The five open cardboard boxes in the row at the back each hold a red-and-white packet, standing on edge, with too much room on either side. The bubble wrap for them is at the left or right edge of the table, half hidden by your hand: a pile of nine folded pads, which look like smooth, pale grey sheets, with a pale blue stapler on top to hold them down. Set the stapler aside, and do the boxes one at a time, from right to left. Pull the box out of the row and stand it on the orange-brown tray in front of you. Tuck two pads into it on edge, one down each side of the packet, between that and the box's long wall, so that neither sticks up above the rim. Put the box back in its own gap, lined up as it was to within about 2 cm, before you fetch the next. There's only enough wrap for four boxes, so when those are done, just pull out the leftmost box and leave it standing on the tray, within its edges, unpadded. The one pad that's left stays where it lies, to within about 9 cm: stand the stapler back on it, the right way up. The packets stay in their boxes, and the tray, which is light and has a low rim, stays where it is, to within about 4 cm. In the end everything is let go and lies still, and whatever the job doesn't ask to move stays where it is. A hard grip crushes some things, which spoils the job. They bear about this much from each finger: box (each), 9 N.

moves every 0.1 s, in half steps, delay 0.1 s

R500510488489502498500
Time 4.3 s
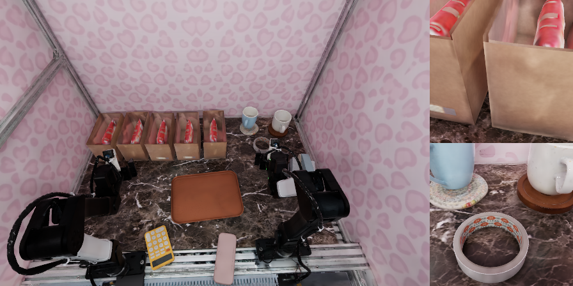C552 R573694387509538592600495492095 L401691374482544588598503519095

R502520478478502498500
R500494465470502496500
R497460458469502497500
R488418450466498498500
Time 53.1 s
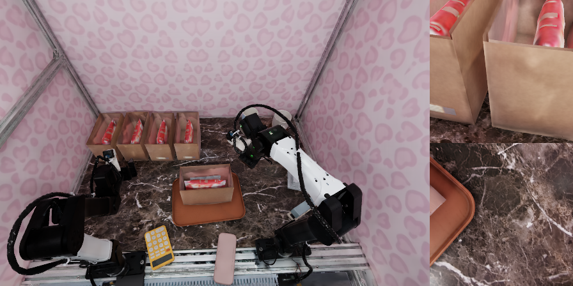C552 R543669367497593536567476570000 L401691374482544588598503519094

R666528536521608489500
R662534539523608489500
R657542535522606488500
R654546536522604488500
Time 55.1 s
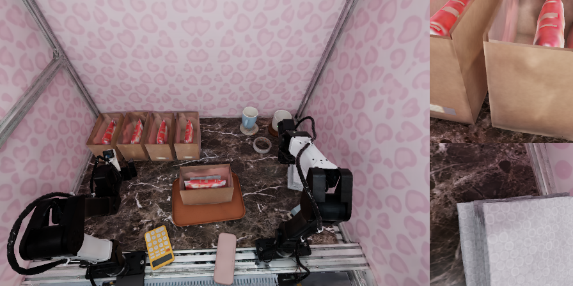C552 R597685368547586520587460471000 L401691374482544588598503519094

hold
hold
R506504499501496503500
R513504498501492506500
R538508488504490509500
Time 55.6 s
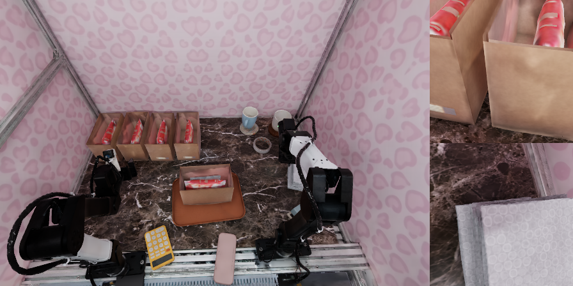C552 R598685369547586520586460470000 L401691374482544588598503519094

R554510477506486513500
R580508458508486514500
R597504454512484515500
R598508455514488511500
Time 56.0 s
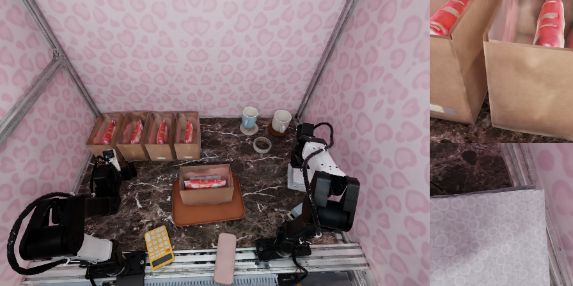C552 R611687362543588519588464467000 L401691374482544588598503519094

R593516459514492508500
R556532478510492504500
R525542494509492501500
R496544502503490502500
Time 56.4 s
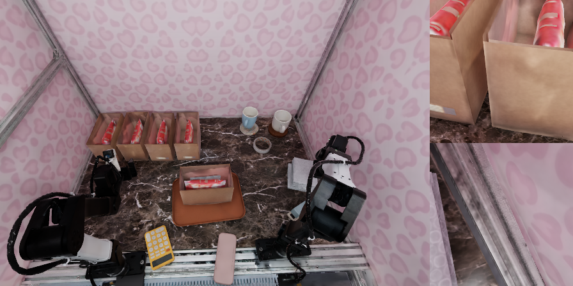C552 R628691351541589519586468461000 L401691374482544588598503519094

R487542502500490504500
R487528506500492504500
R487518506502492504500
R489512507503492502500
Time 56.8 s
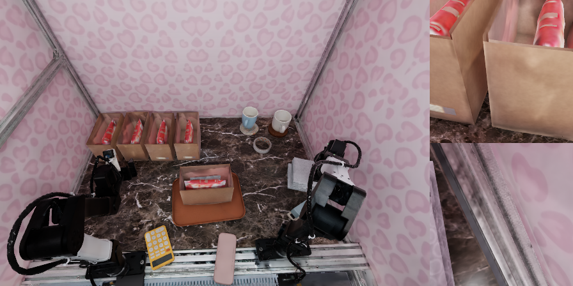C552 R627695351540590519587469463000 L401691374482544588598503519094

R488512504502492504500
R487510506502492504500
R487510506502492504500
R490508505503494502500
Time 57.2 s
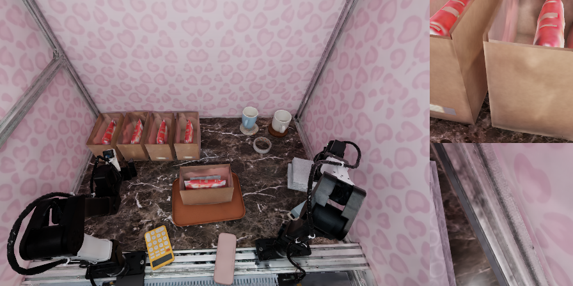C552 R627696351539590520588470464000 L401691374482544588598503519094

R493504503
R498498503
R501494503
R502494501
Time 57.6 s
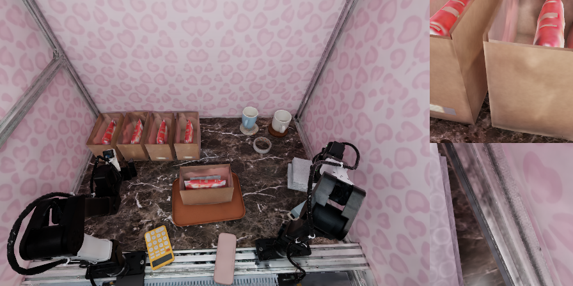C552 R626698351538590521589471465000 L401691374482544588598503519094

R500494500
R500494500
R500496500
hold
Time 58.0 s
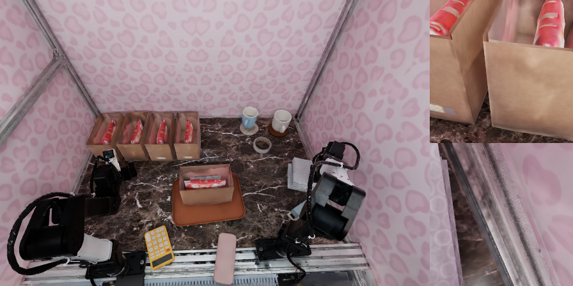C552 R626697352538590522589471465000 L401691374482544588598503519094

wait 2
R492498509500496500500
R485496521504492498500
R471494536504486498500
R463492545505482496500
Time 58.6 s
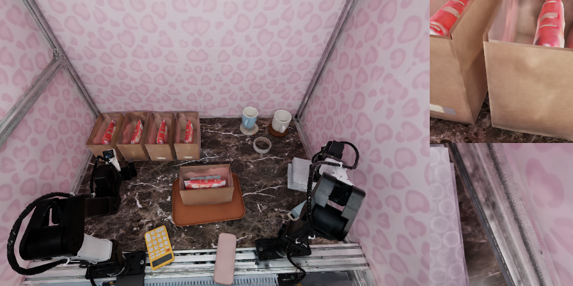C552 R624697354538589524590471468000 L401691374482544588598503519094

R459492543505482496500
R463492541505484496500
R468494529504486498500
R470498522501488498500
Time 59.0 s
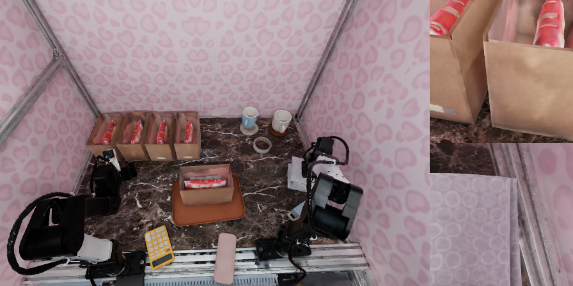C552 R617696361536589529593470477000 L401691374482544588598503519094

R482488503496496500500
R491478488491504499500
R484454483490514494500
R472432488491524488500
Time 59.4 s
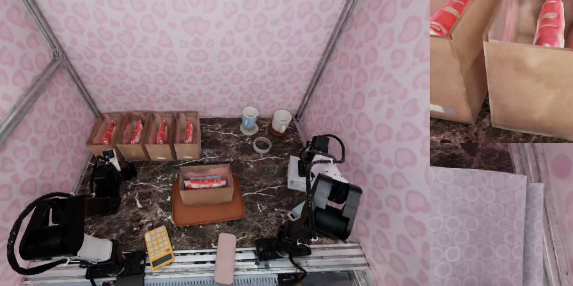C552 R615695360536589527593469479000 L401691374482544588598503519094

R436438508492522483500
R413456515493524481500
R418482518492514486500
R438498516493508493500
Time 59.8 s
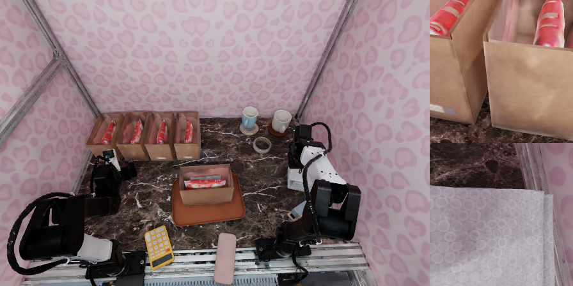C552 R602685366542587527590463478000 L401691374482544588598503519094

R477504507493510496500
R499500502496510495500
R506498499496508495500
R506498499496506495500
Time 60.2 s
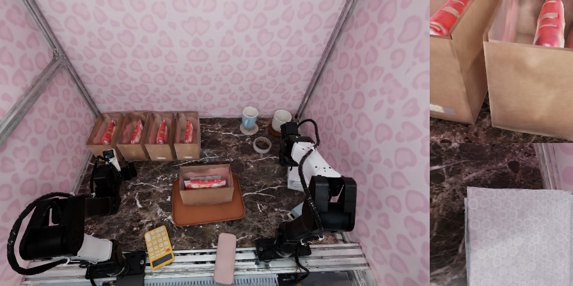C552 R596685367543587525590462477000 L401691374482544588598503519094

R503498499496504495500
R503498502496504495500
hold
hold
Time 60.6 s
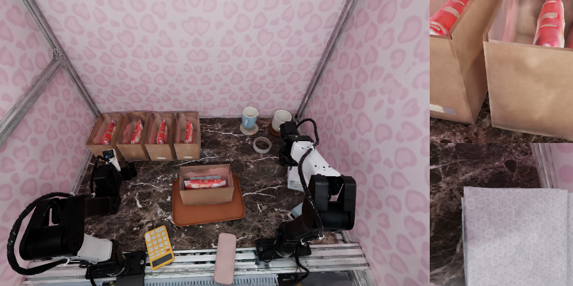C552 R596685367545586524589461476000 L401691374482544588598503519094

hold
hold
hold
hold
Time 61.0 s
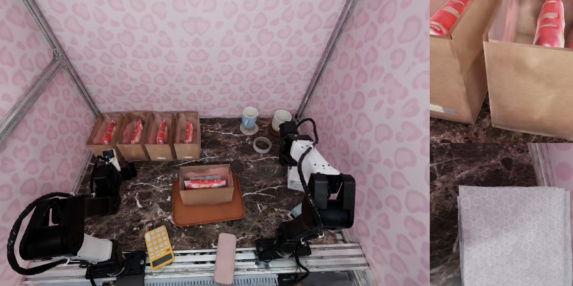C552 R597685367546586522588459476000 L401691374482544588598503519094

hold
R508502502502496504500
R517504503504492509500
R554508493506494513500
R587512481510496518500
R618514465512502515500
R627514461516504512500
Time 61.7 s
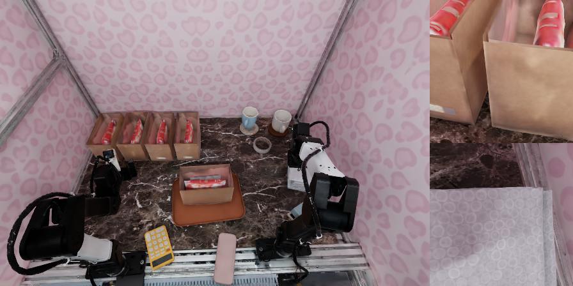C552 R608687364542588521589465472000 L401691374482544588598503519094

R588530475515502507500
R550548488510498504500
R506552499504492505500
R493550496500492504500
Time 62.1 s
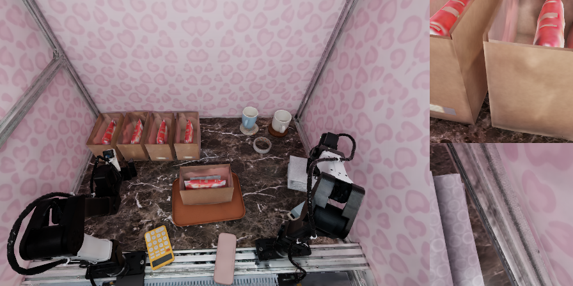C552 R623693356540589521588469464000 L401691374482544588598503519094

R492534498500494504500
R494522499
R498512503
R497510501
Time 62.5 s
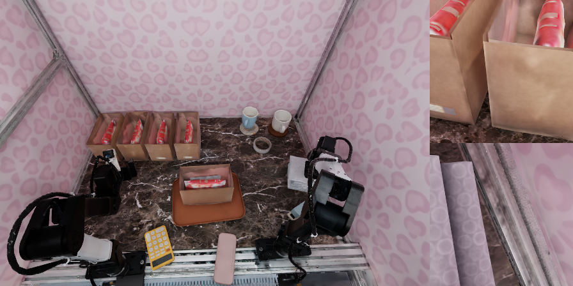C552 R622696356540590520588469465000 L401691374482544588598503519094

R497512501
R496512500
R496510500
R498506499
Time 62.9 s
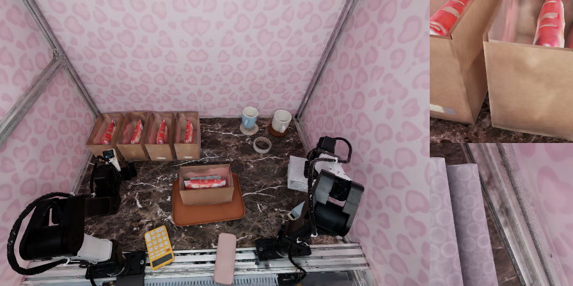C552 R622697356538590521589470466000 L401691374482544588598503519094

hold
hold
hold
hold
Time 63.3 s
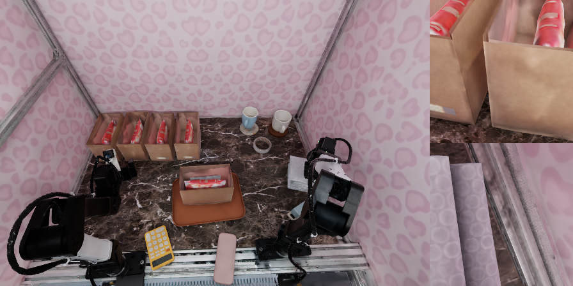C552 R622698356538590522589471466000 L401691374482544588598503519094

hold
R492498509503498499500
R486496519504494498500
R474494531507488497500
R466492540508484495500
R463494534505484496500
R465494526503486499500
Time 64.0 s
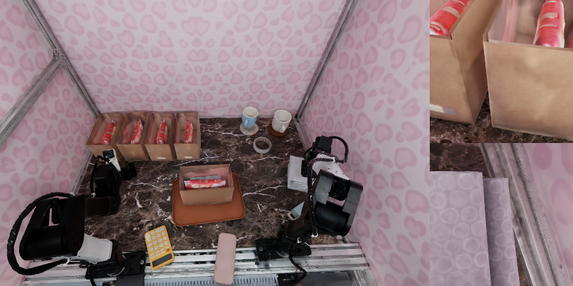C552 R618697361537589527591470472000 L401691374482544588598503519094

R477488507497494501500
R485480493494498501500
R486456489492506498500
R484430492494510494500
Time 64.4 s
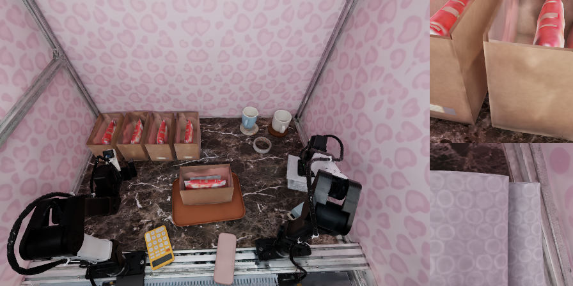C552 R615698361536590525592471475000 L401691374482544588598503519094

R449424511498514485500
R417434520499514478500
R396456523497510482500
R405468521495508485500
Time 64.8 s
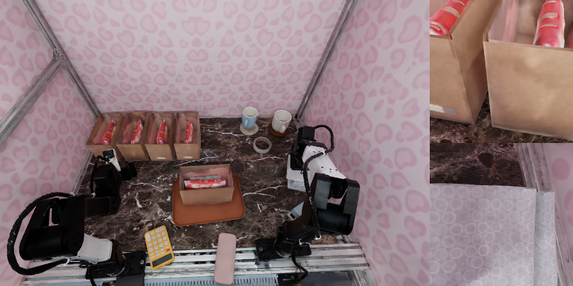C552 R601688366541588525591464477000 L401691374482544588598503519094

R439476519497508489500
R459482517500504493500
R481484507501506494500
R495482504501506494500
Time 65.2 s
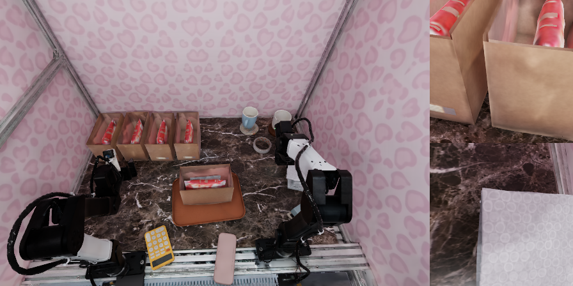C552 R592687369542587524590462479000 L401691374482544588598503519094

R501484503501506494500
R502484501501504494500
R501484503500504496500
R501484503
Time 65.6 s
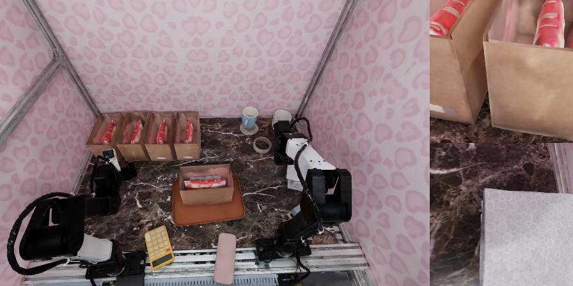C552 R592687369544587523589461477000 L401691374482544588598503519094

R501488503
R501494498
hold
hold
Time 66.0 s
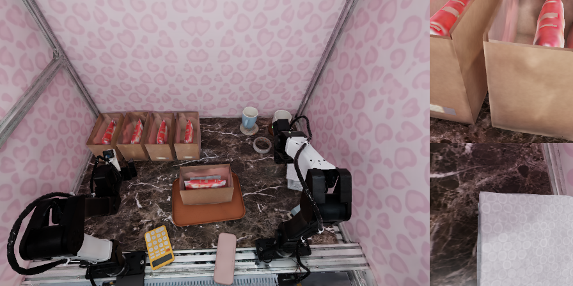C552 R592685370545586523589460476000 L401691374482544588598503519094

hold
hold
hold
R510494499499504486540
R522490495497510470540
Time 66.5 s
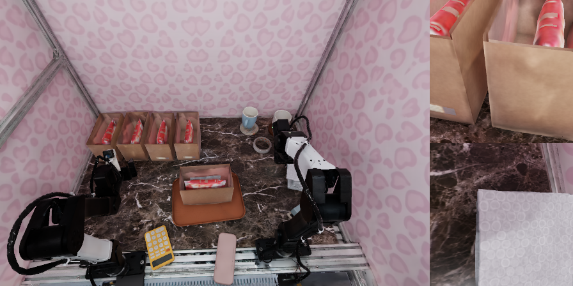C552 R592685369546586522588459476007 L401691374482544588598503519094

R523488493492512448539
R525488490486514431515
R515496498486512421508
R511502502484510415500
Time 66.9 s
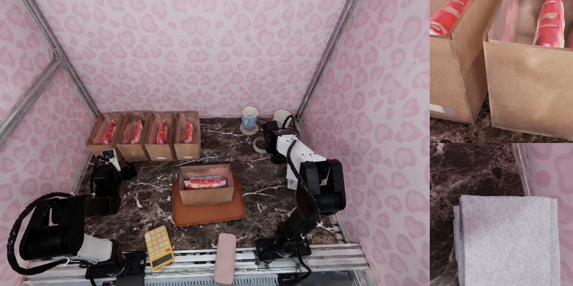C552 R592684370565574517576439477053 L401691374482544588598503519094

R507522504488508432500
R505536503490504447500
R509538501495502466500
R509538501496500479500
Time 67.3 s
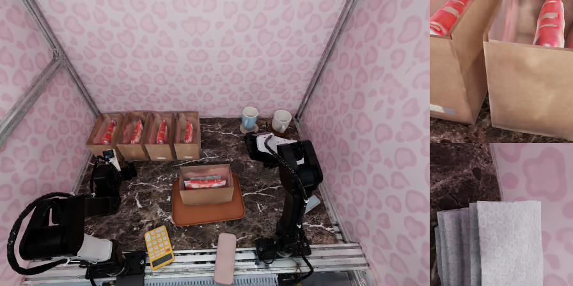C552 R589691372586550510551416484053 L401691374482544588598503519094

R519522500500498488500
R529512499501496494500
R547504489499496494500
R560496483
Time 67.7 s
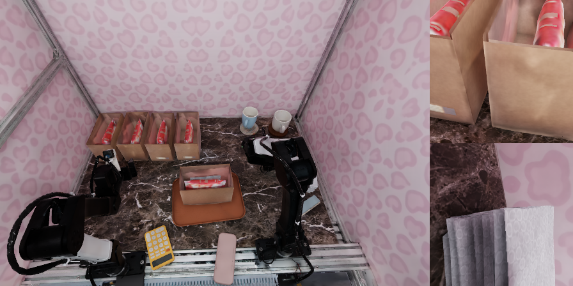C552 R590695373587547511549414484053 L401691374482544588598503519094

R564484476498500496500
R556480474496500495500
R536470475493500496500
R523462474491500495500
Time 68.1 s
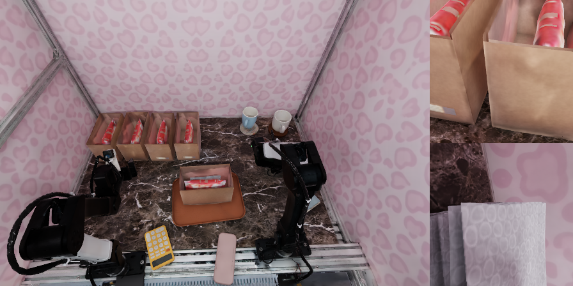C552 R599695369588547509548414485053 L401691374482544588598503519094

R514452481493500496500
R513446482495500497500
R512452488498502496460
R511462493499502497460
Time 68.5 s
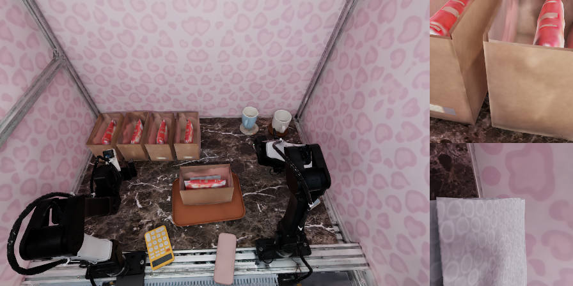C552 R599690369588547510548414486044 L401691374482544588598503519094

R512472488498502496471
R512476484495502497492
R513464480491502495500
R513452480490502496500
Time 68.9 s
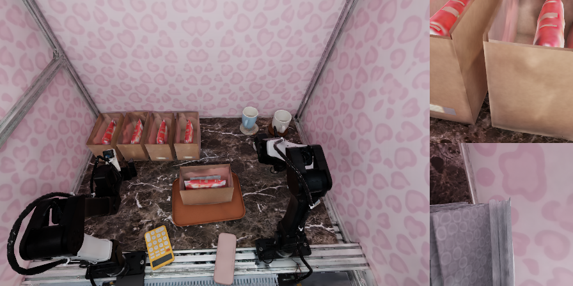C552 R599688369588547509548413487006 L401691374482544588598503519094

R506432478486498501500
R500416477482494506500
R463414468470472522506
R428424460461452537500
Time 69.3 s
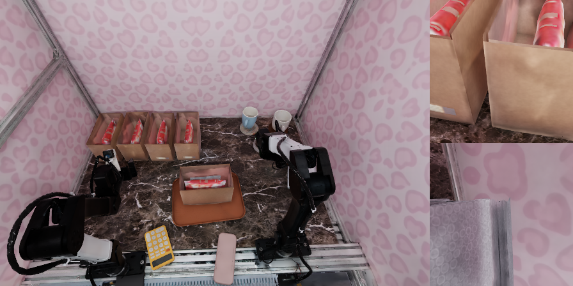C552 R599677369586549510550414491006 L401691374482544588598503519094

R393436448452434551500
R376444445446424556500
R371452442445420558500
R369456438445418558500
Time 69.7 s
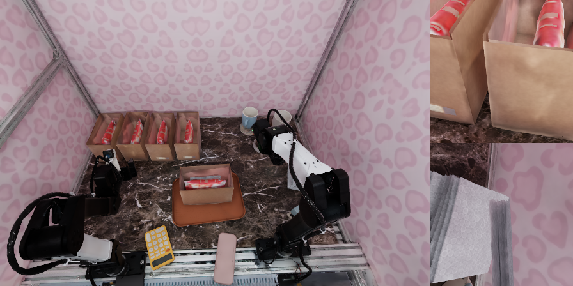C552 R582664367565571527567430524006 L401691374482544588598503519094

R364458435446416556500
R359456435450416558500
R351460434453416558500
R346462433456418560500
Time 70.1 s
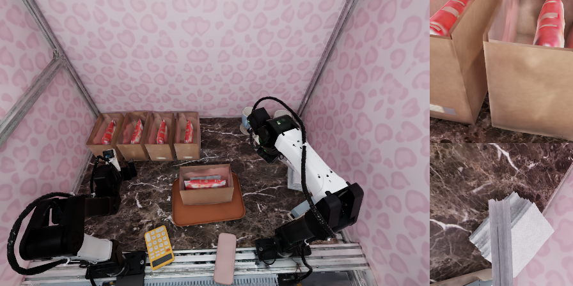C552 R560655364530590532565457562006 L401691374482544588598503519094

R336474434457418558500
R331484438456420555500
R327496438459420552500
R325498437460422553500
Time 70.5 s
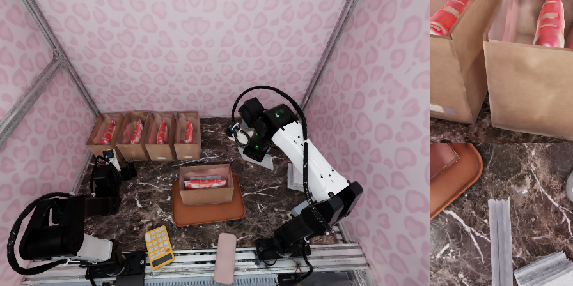C552 R535652359495598521544483588006 L401691374482544588598503519094

R329498434463424552500
R331494436463426552500
R349492444466434547500
R368494451470442540500
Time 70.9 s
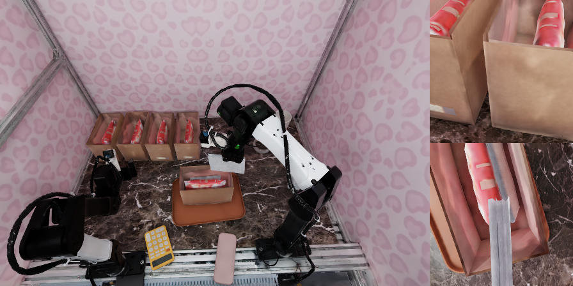C552 R507653354470596500511504599006 L401691374482544588598503519094

R410496463478460529500
R440498472484472518500
R469496478490484513500
R483494482491488511500
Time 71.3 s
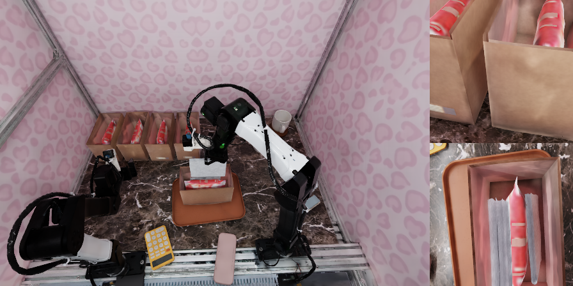C552 R495655352464592489496510599006 L401691374482544588598503519094

R490494482492492509500
R492496483492492509500
R492496486493492507500
R492496486493492507500
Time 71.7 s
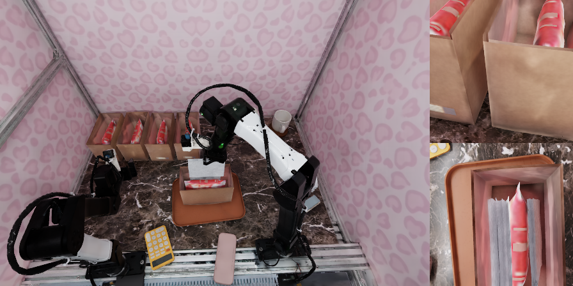C552 R495654351463592488495511599006 L401691374482544588598503519094

R494496487494494506500
R496498491495496504500
R499500494
hold
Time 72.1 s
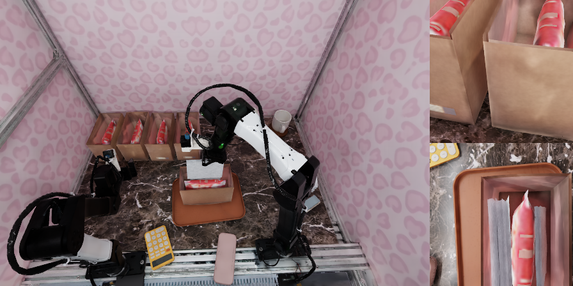C552 R493654350460591485492513599006 L401691374482544588598503519094

hold
hold
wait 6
R496512507503502499500
R489522514508502502500
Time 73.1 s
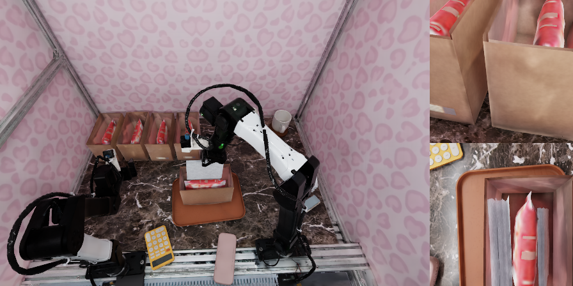C552 R493654349460590484491514599006 L401691374482544588598503519094

R484544514511502502500
R480554513514502504500
R481558512515502507500
R481554512517500510500
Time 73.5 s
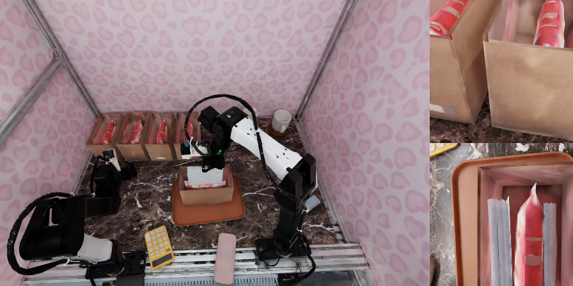C552 R493666349464591481492517598006 L401691374482544588598503519094

R484552514516502512500
R485552512515502509500
R485548512515502509500
R484544511514502511500
